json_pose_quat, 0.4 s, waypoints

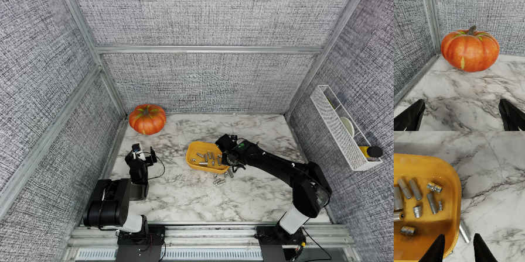R 320 -114 105, 42 -11 -90, -15 -99 5, 35. L 366 350 124, 96 23 -18, 23 -97 0, 92. Camera -109 66 872, 63 0 -78, 0 -100 0
{"right": {"position": [0.320, -0.114, 0.105], "rotation": [0.040, 0.973, -0.068, 0.216], "gripper": 0.035}, "left": {"position": [0.366, 0.350, 0.124], "rotation": [0.077, -0.763, -0.089, -0.636], "gripper": 0.092}}

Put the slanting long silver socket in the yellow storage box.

{"right": {"position": [0.282, -0.127, 0.088], "rotation": [-0.022, 0.963, 0.074, 0.257], "gripper": 0.034}}
